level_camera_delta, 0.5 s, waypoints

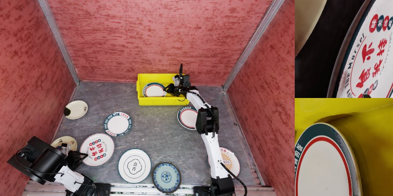R 171 838 759, -60 61 52, 75 65 11, 26. L -305 861 274, 58 66 48, 48 -75 44, 29. Camera 883, 3 78 63, 100 -4 0

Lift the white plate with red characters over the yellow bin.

R518468491506504480503 L499511505496499506471
